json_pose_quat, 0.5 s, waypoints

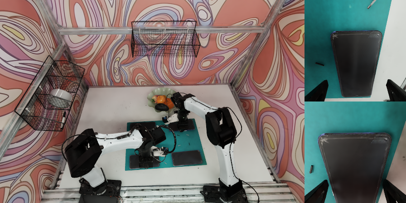R 376 -110 21, -1 -2 -100, 99 13 -1, 87. L 146 89 49, -2 1 -100, -99 -14 2, 91. Camera -130 32 888, 62 4 -78, 6 -100 -1
{"right": {"position": [0.376, -0.110, 0.021], "rotation": [0.003, 0.659, 0.752, -0.010], "gripper": 0.087}, "left": {"position": [0.146, 0.089, 0.049], "rotation": [0.003, 0.756, -0.654, -0.010], "gripper": 0.091}}

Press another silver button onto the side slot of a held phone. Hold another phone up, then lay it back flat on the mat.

{"right": {"position": [0.320, -0.153, 0.041], "rotation": [-0.001, 0.776, 0.631, -0.006], "gripper": 0.015}, "left": {"position": [0.146, 0.089, 0.050], "rotation": [0.003, 0.755, -0.656, -0.009], "gripper": 0.092}}
